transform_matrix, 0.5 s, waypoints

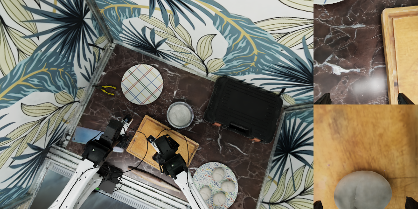R 251 64 65, 6 19 -98, 96 -26 1, 90. L 248 286 114, 34 -6 -94, -18 -98 -1, 79. Camera 331 141 909, 14 6 -99, 42 -91 0
right matrix: 0.256 0.965 0.061 0.251 0.945 -0.263 0.192 0.064 0.202 0.008 -0.979 0.065; gripper: 0.090
left matrix: 0.924 -0.180 0.336 0.248 -0.171 -0.984 -0.055 0.286 0.341 -0.006 -0.940 0.114; gripper: 0.079

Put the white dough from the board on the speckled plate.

right matrix: 0.261 0.964 0.043 0.250 0.951 -0.265 0.162 0.064 0.168 -0.002 -0.986 0.038; gripper: 0.091
left matrix: 0.924 -0.180 0.337 0.248 -0.171 -0.984 -0.055 0.286 0.341 -0.006 -0.940 0.114; gripper: 0.080
